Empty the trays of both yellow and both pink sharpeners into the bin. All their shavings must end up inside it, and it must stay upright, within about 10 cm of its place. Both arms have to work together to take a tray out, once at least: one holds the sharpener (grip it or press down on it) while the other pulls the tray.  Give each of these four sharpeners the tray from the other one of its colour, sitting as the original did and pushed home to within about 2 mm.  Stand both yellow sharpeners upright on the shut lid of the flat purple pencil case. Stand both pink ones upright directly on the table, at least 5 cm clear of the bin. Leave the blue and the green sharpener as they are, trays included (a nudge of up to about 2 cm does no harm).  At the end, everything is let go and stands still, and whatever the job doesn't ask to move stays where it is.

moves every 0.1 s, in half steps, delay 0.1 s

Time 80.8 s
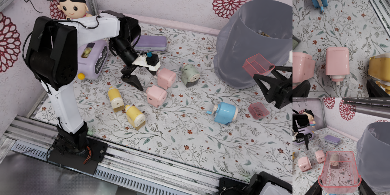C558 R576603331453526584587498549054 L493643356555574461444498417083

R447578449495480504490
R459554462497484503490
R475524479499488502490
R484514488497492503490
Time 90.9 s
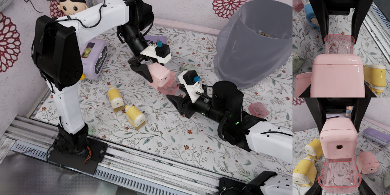C558 R518631340430532565568499574054 L501627351550574455434499425055

R479514515507498510490
R479512515504498507490
R479510515
R478506517
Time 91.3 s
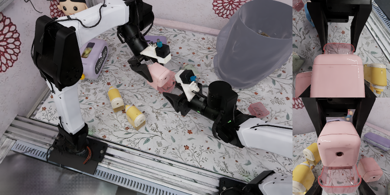C558 R515633343428526565567498575054 L501628351550574455434499425055

R476504518
R476502518 L501498496
R478502517496502501490 L501498496
R482502516 L501498498
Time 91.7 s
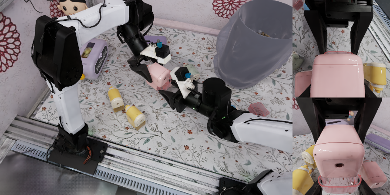C558 R512633346428527564566498575054 L500628351549575455434499425055

R483502514 L503498497
R492502507
R499504502
L503498497
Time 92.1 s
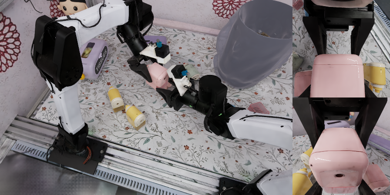C558 R510632347428527564566499575054 L500628351549575455434498425055

L503498497
L503498497
L503498497
L503498497
L503498497
L503498497
L504498499
L504498499
L504498499
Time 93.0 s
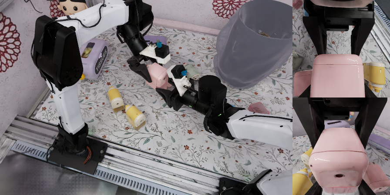C558 R509633347428527564566499575054 L500628351549575455434498425055

L503498497
L503496497
L503496497
R502500501500502500519 L503496497
R502500501500502500519 L503496497
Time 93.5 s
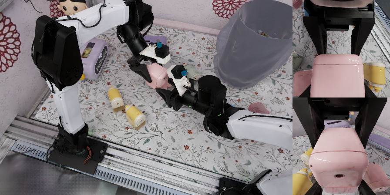C558 R509633347428527564566500575055 L500628351549575455434498425055

R502502499500502500516 L504498499
R498502494 L507496502
R498502492 L507496502
R498502492 L509496501
R505502488 L509496501
R511502482 L507496502
R525502467 L507496502
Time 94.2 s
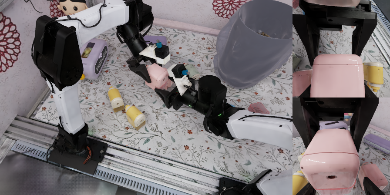C558 R510632348430526566568499573072 L499628351548575454434496425055

R542502454 L507496504
R542508452497496497500 L502500508
R539526457491494492500 L494504514
R524546468486494490500 L490508516506498505490
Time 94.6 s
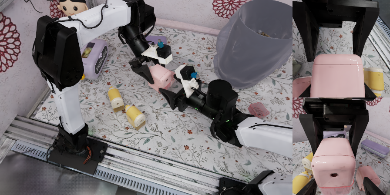C558 R514626344429518568569498572072 L502627349550572452433497426055

R516556472481492487500 L490508514506498505490
R509556474481492487500 L490508514506500505490
R509554476481492487500 L491508511504500505490
R509554476483494486500 L492506507504500505490
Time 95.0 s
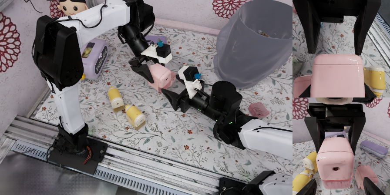C558 R516626343429518568569498572072 L501627350551572453433498425055

R509554476483494486500 L495504504
R510552478483494486500
R508546485484496488500
R505536490488498489500
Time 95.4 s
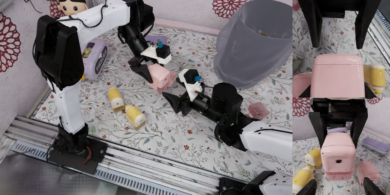C558 R516629342428521566568499574072 L501628350549574453433497425055

R502528493491498492500 L500496500
R501518496494500495500 L499496498
R501508498 L499496498
hold
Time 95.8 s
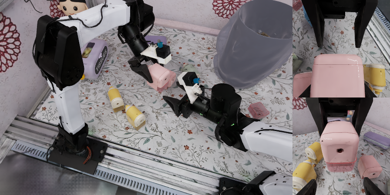C558 R517632340428527565567500574072 L501628351549574454433497425055

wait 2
R499496502
R499496502
R501496502
R501496502
R501496502
R501496502
R501496502
R500496500501500502460
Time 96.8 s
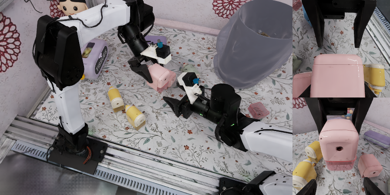C558 R517633340429527564567500574072 L500628350549574454433497425055

R498496501501500502460
R498496501501500502472
R498496501502500499492
hold
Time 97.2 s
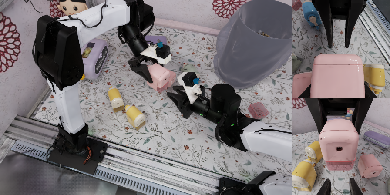C558 R517633340429527565567500574028 L500628350549574454433497426055

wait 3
R497498505499500498500
R494498506497498497500
R485498513494496494500
R478496517491496490500
R475502520493496490500
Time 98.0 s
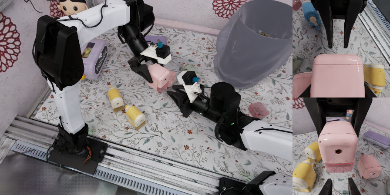C558 R516631342429527565567499574025 L500628350549574454433497426055

R476516516491496490500
R481530512489498491500
R485528511491498492500
R486518510494498494500
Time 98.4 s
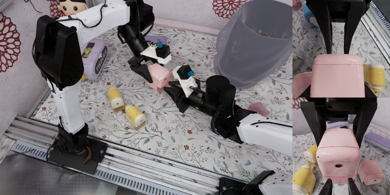C558 R513630344429530563566499575025 L500628350549574454433497426055

R490512507496498495500
R491512505
R492512502
R492512502
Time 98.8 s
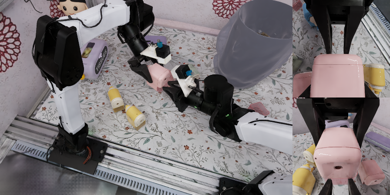C558 R513631345429530563566499575025 L500628351549574454433497425055

R492512502
R494512502
R494510502
R498506499 L503500497
L503498497
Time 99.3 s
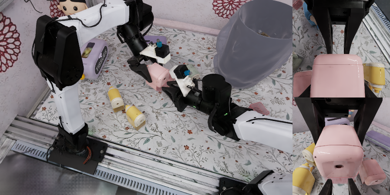C558 R512632345429532563566499575025 L500628351549574454434497425055

L503498497
L503498497
L503498497
L503498497
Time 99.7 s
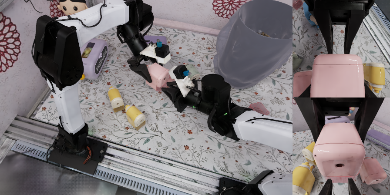C558 R512633345429533562566499575025 L500628351549574454434497425055

R505498496 L503498497
R510498493
R523498480
R536498468
R539500465
R535504470 L497502505
R523508480 L494504508
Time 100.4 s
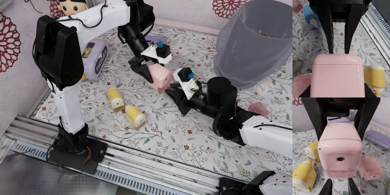C558 R515631342429531563566498575025 L501627350550573453433498426055

R516514483 L495504506
R510512486 L495504504
R511510488 L495504504
R511510488 L495504504
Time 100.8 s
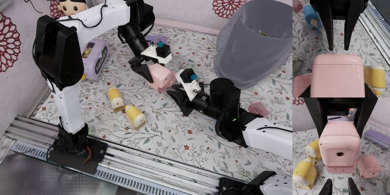C558 R516631341429532563566498575025 L501627350550573453433498426055

R512508490 L495504504
R508506491 L497504503
R505502496 L497504503
L497504503
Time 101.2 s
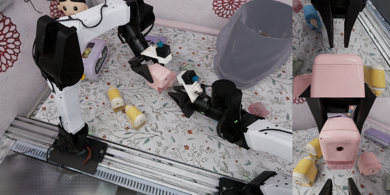C558 R517632340429533562566499575025 L501627350550573453433498426055

L497504503
L499502502
hold
hold
